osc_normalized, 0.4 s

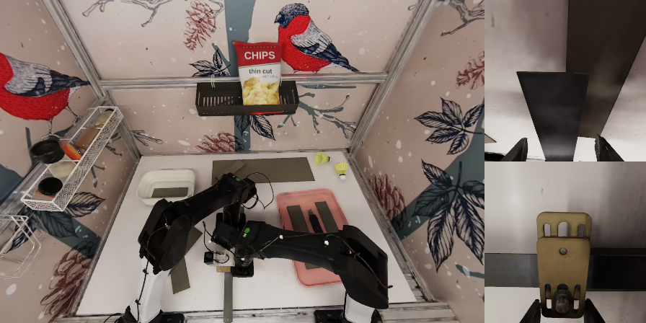R 157 31 59, 2 15 -99, 100 0 2, 33. L 256 62 65, -25 9 -96, 1 -100 -9, 52. Camera -62 18 811, 68 -1 -73, -2 -100 -1

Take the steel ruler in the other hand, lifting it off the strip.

[-0.003, 0.002, 0.001, 0.000, 0.000, 0.000, 0.58, -0.003, 0.002, -0.009, 0.005, 0.006, 0.001, -0.16]
